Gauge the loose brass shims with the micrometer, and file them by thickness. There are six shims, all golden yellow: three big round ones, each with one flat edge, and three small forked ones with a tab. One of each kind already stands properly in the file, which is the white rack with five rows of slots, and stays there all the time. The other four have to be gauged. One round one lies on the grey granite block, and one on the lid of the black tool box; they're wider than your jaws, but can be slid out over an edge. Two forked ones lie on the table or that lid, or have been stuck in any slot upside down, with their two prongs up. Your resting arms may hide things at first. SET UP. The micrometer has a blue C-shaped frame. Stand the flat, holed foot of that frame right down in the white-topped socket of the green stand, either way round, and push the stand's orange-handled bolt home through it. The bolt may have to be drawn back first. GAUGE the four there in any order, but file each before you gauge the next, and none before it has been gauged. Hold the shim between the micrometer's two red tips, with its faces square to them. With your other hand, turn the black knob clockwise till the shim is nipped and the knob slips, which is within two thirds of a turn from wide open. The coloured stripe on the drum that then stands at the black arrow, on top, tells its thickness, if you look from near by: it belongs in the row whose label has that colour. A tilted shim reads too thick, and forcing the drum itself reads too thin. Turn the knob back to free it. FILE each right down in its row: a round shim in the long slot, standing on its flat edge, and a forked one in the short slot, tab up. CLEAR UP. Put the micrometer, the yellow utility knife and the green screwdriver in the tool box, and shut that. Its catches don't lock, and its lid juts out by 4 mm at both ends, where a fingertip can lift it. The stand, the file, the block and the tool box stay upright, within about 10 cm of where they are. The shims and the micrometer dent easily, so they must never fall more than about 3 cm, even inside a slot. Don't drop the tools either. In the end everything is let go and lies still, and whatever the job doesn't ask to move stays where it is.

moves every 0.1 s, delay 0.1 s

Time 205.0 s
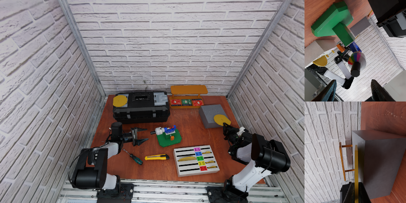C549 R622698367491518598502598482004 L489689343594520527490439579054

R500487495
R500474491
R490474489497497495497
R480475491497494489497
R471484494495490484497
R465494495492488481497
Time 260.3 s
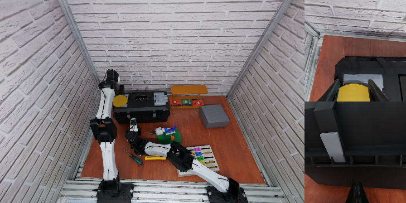C549 R460708376482515597598510517000 L437670419496578563600501506044

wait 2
R500501502 L500504499498500500500
R499501504 L500510498496500500500
R499501506 L500514497494500500500
R499502508 L500517498493500499500
R500504506 L500517499494500499500
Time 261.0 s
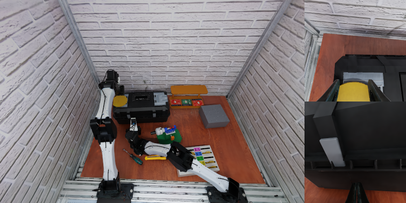C549 R460707377482514597598511516000 L437671419496579561600501506044

R499505506 L500518499494500499500
R498506505498499497500 L499517499495500500500
R497505506499498498500 L499517500495500500500
R498506507498498497500 L499517501495500500500
R498507505498498497500 L499518501495500500500
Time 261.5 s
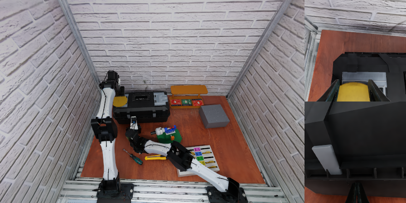C549 R460706379483513598598512515000 L437675418496582557600501506044

R497506503498498497500 L499517501496500500500
R497505500498497497500 L499513500497500500500
R496505499498497497500 L499511500
R496506498498497497500 L499511500
R497505499498497497500 L500510500
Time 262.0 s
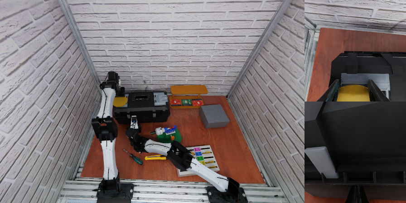C549 R460707381484514598598512515000 L437677418496583556600501506044

R497504499499498498500 L500510499497500500500
R498503499 L499510499
L500510499
L500510499
L500509499
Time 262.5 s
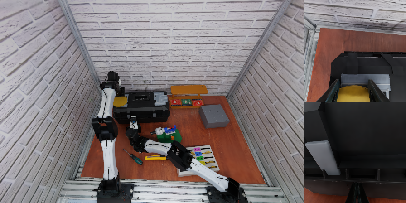C549 R460708380482515597598510517000 L437677419496583556600501506044

L500508498497500500500
L500507497497500500500
L500507496497500500500
L500507496497500500500
R500498500 L500507496497500500500
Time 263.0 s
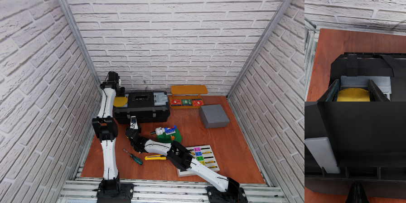C549 R460708380482516597598509517000 L437677419496582556600501506044

R500498500 L500507496497500500500
L500506497
L500506497
L500505498
L500505498
L501507490495500499500
L501509482492500499500
L502512476489500499500
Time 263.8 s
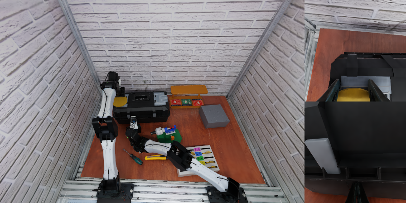C549 R460708380482516597598510517000 L437677419496583556600501506044

L502516470486500499500
L502516464483500499500
L503516458480500498500
L503516458480500498500
L503516457481500498500
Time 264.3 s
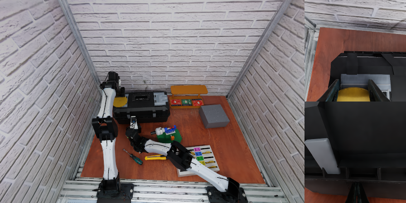C549 R460708380482516597598510517000 L437677417496584554600501506044

L502516460484500499500
L502517461485500499500
L502517460484500499500
L502517461485500499500
L502517462485500499500
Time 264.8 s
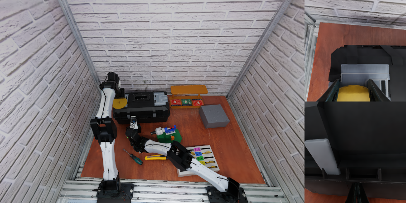C549 R460708380482516597598510517000 L437677414496585553600501506044

L502515464488500499500
L502512469490500499500
L502513471490500499500
L501513473489500499500
L501513474488500499500
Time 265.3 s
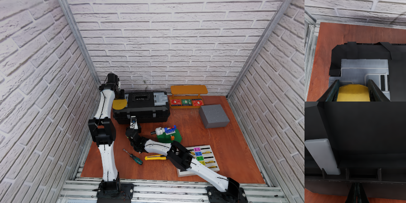C549 R460708380482516597598510517000 L437677412496584555600501506044

L501513473488500499500
L501513473488500499500
L501513474488500499500
L501513474488500499500
L501513474488500499500
L501515467486500499500
L502516462485500499500
L502517458483500499500
L502518456482500498500
L502518456483500498500
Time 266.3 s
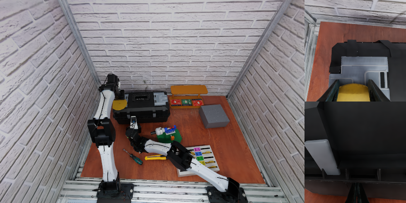C549 R460708380482515597598510516000 L437676411496584555600501505044

L502518455483500498500
L502519456483500499500
L502516462486500499500
L501514468489500499500
L501514469489500499500
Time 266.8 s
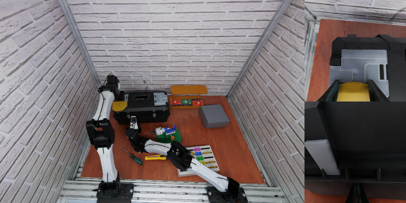C549 R460708380482515597598510516000 L438676407496584555600501505044

L501514470488500499500
L501514470488500499500
L500514470487500499500
L500514470487500499500
L500514470487500499500
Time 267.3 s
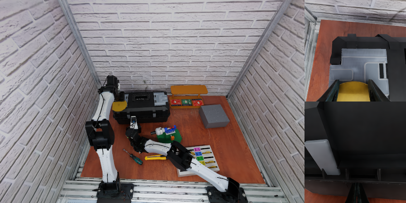C549 R460708380482515597598510516000 L438676407496583556600501505044

L501514470487500499500
L501514470487500499500
L501514467487500499500
L501514464487500499500
L501514462487500499500
L501514463487500499500
L500514468487500499500
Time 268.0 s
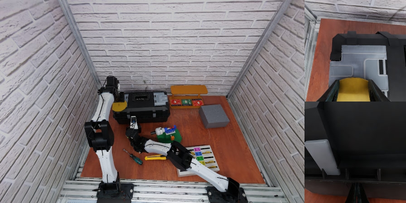C549 R460708380482515597598510516000 L438676405496583555600501505044

L500514472488500499500
L501514473488500499500
L501514473488500499500
L501514473488500499500
L500514473488500499500
L500514473488500499500
L500503489494500500500
L500493505500500500500
L499492508497500500500
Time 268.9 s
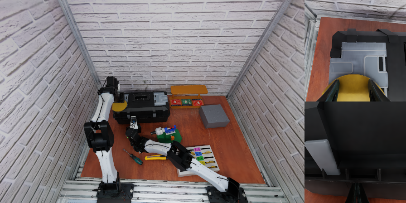C549 R460708380482515597598510516000 L438676404496584554600501505044

L498492511496500500500
L498492512496500500505
L498491511495500500505
L499494507
L499496502
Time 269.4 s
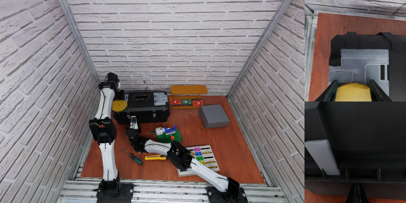C549 R460708380482515597598510516000 L437677410497589546600501505049

L500500500500500500500
L500500500
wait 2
L500502498
L500504497
L500504494
L500504492
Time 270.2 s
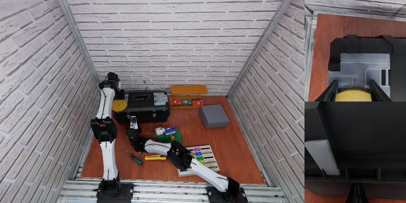C549 R460708380482515597598510516000 L437677410497588547600501505049

L501504489
L501504487
L501504485497500500500
L501505483496500500500
L501505483495500500500
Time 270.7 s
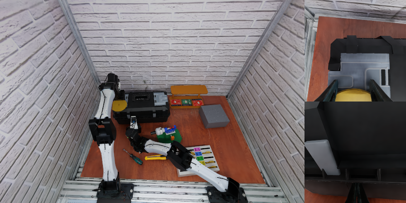C549 R460708380482515597598510516000 L437677410497586550600501505049

L501505482494500500500
L501505482494500500500
L501505482494500500500
L501505482493500500500
L501505482493500499500
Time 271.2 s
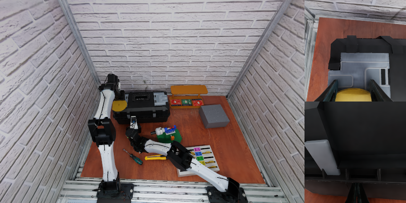C549 R460708380482515597598510516000 L437677409497586551600501505049

L501505483493500499500
L501505483493500500500
L501505483493500500500
L501505483493500500500
L501505479493500499500
L501506476493500499500
L501506476493500499500
L501506474493500500500
L501507473492500500500
L501507472492500499500
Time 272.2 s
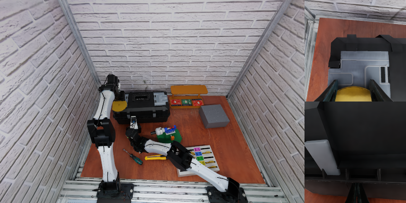C549 R460708380482515597598510516000 L437677409496585553600501505049

L502507470491500499500
L502508469490500499500
L501508469490500499500
L501508469490500499500
L501509471490500499500
